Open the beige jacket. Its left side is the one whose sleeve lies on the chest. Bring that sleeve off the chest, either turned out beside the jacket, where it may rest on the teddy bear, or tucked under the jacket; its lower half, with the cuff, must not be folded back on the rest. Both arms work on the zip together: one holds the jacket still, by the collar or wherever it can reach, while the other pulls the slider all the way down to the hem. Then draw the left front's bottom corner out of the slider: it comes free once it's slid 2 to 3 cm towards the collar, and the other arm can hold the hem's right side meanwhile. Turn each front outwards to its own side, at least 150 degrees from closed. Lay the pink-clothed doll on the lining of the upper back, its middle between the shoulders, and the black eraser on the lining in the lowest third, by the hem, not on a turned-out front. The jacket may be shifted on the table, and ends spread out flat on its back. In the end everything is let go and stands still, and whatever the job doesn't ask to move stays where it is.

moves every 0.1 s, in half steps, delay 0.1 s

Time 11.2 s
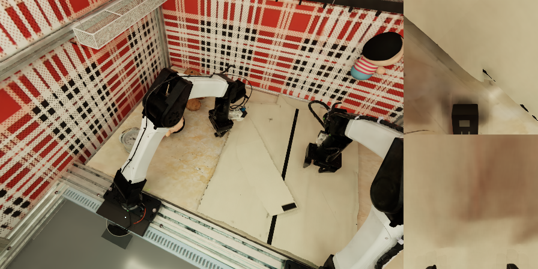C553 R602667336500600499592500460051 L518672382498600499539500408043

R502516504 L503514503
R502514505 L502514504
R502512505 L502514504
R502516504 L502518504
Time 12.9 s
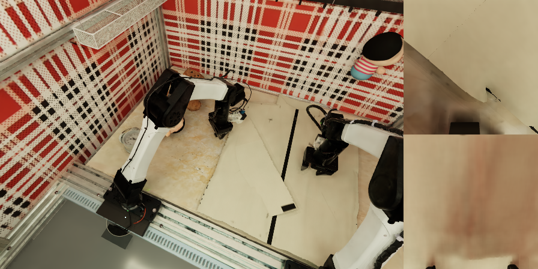C553 R602672336500600499592500460051 L518676383499600499539500408043

R500500500500500500460 L501514502500500500467
R500500500500500500460 L500512500500500500467
R502500499500500500465 L499512498500500500482
R498502496498500501469 L499512498498500501493
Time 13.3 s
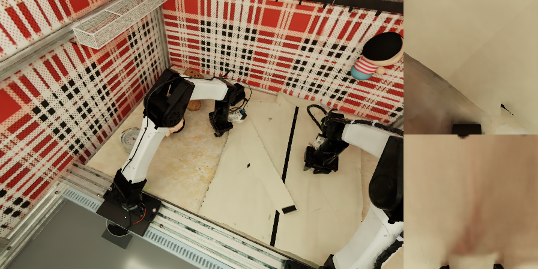C553 R602671337500600501592501461022 L518676383499600500539501408017

R500514491494504501490 L499512498498500501493
R500512491493504499495 L499512498498500501493
R500512491493504499495 L499512498
R500512491493504499495 L499512498
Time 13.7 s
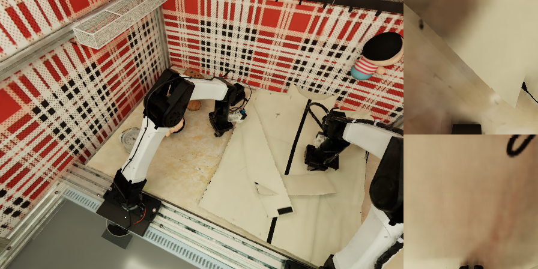C553 R602671337499600502592502462007 L518676383499600500539501408017

R500512491493504499495 L499512498
R500512491493504499495 L499512498
R500512491493504499495 L499512498
R500512491493504499495 L499512498
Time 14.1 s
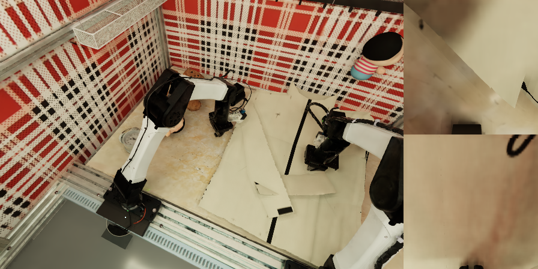C553 R602671337499600502592502462007 L518676383499600500539500408017

R500512491493504499495 L499512498
R500512491493504499495 L499512498
R500512491493504499495 L499512498
R500512491493504499495 L499512498
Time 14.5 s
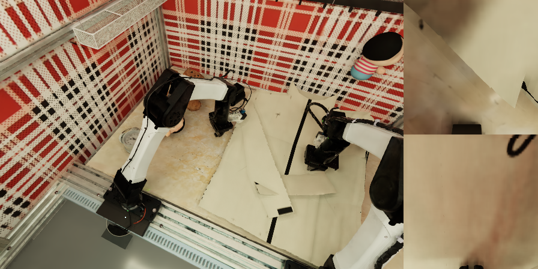C553 R602671337499600502592502462007 L518676383499600500539500408017

R500512491493504499495 L499512498
R500512491494504501495 L499512498
R500512491493504499495 L499512498
R500512491493504499495 L499512498
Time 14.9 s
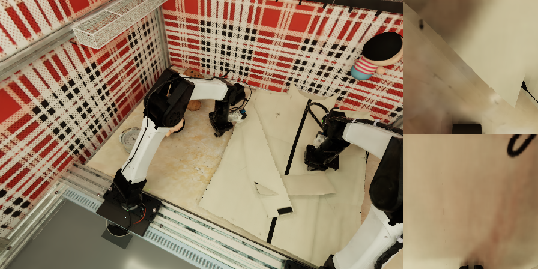C553 R602671337499600502592502462007 L518676383499600500539500408017

R500512491493504499495 L499512498
R500510491496504500495 L499512498
R498500495 L499512498
R498500495 L499512498
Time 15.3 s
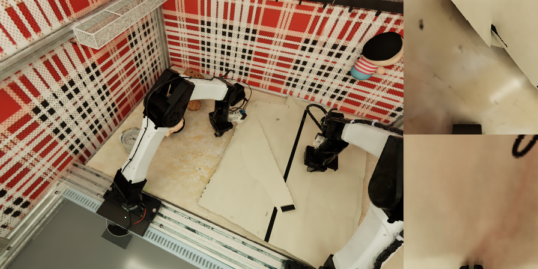C553 R602672337500600501592500462006 L518676383499600500539500408017

R498500495 L499512498
R498500495 L499512498
R498500495 L499512498
R498500495 L499482498499496503490
R498500495 L499452498499492503490
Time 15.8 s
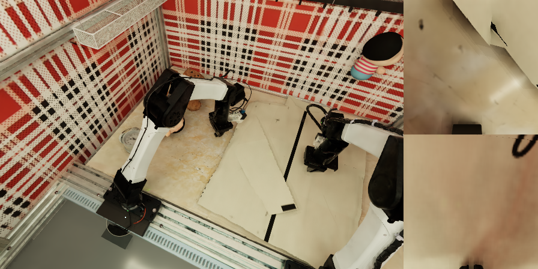C553 R602672337500600501592500462006 L518676383499600500539500408017

R498500495 L500442500499490503490
R498500495 L485422491500486500490
R498498496 L468414481500484500490
R498498496 L461414476500484500490
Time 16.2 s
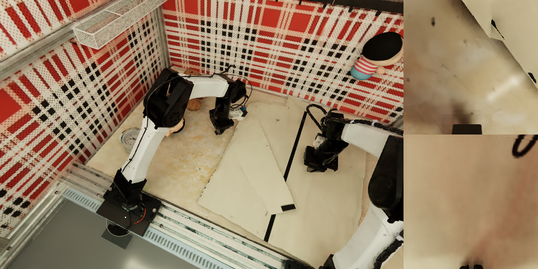C553 R602672337500600501592500461006 L518672383498600499541500409017

R497494499498506501495 L447420469504484498490
R497492503498508501495 L435440461505484496490
R497488508498510501495 L422460451504484498490
R497488508498508501495 L449466474505486496490
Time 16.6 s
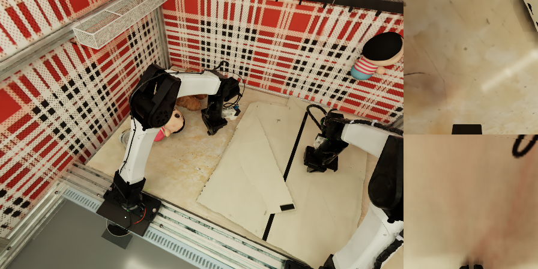C553 R602672337500600500591500460006 L506665374495600496546498411017

R491486515498510501495 L460466483509486492490
R485484520500510500495 L456468480511486491490
R480482524500512500495 L436470464510486493490
R483482521500510500495 L456464480510488493490
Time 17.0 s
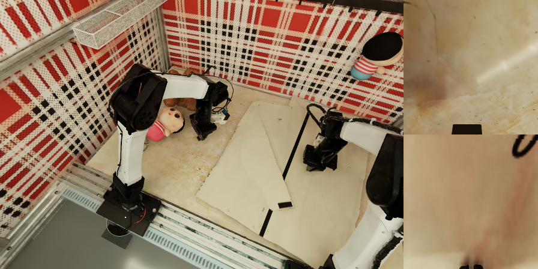C553 R601673338500600499590500456006 L496665368495600495551498414017

R477482523500510500495 L458466483511488491490
R475482524500510500495 L454472479509488492490
R470482526500512500495 L434478463508486494490
R477482521500508500495 L454474479508488494490
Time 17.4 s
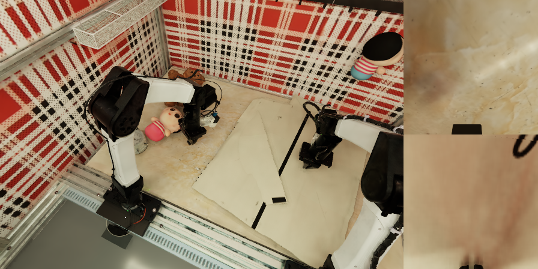C553 R598673341500600499587500452006 L486664363496600496555499416017

R477482521500510500495 L456474480508488494490
R477482523502510499495 L451478478508488494490
R473482527502512499495 L433482462507488497490
R479482522502510499495 L451478473507490497490
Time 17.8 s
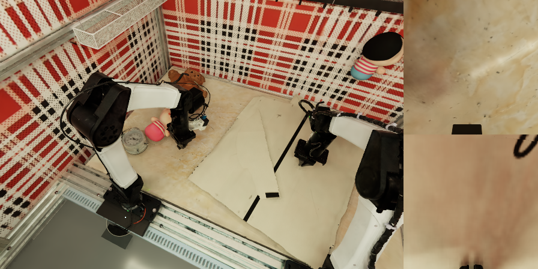C553 R595673344500600498585499448006 L477664357497600496560499420017

R477482523503512501495 L452478475507492497490
R477482523503512501495 L446482471507492497490
R474482526502514499495 L427486458505490498490
R477482523502512499495 L447484469505494498490
